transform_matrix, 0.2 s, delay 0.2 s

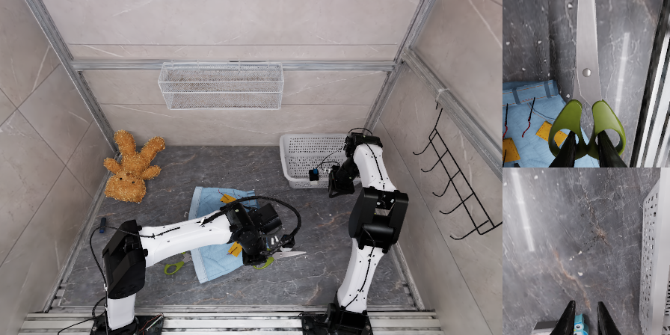R 399 -346 133, 1 20 -98, 100 -9 -1, 23. L 177 -82 111, 1 -24 -97, -100 -6 0, 21. Camera -120 -49 883, 65 -1 -76, -1 -100 1
right matrix: 0.089 0.996 0.013 0.399 0.976 -0.089 0.201 -0.346 0.201 -0.005 -0.980 0.133; gripper: 0.023
left matrix: 0.060 -0.998 0.012 0.177 -0.968 -0.062 -0.241 -0.082 0.242 0.003 -0.970 0.111; gripper: 0.021

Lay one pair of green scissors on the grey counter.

right matrix: 0.089 0.996 0.012 0.399 0.975 -0.089 0.203 -0.346 0.203 -0.006 -0.979 0.132; gripper: 0.022
left matrix: 0.064 -0.997 0.032 0.155 -0.974 -0.069 -0.217 -0.145 0.218 -0.018 -0.976 0.086; gripper: 0.000
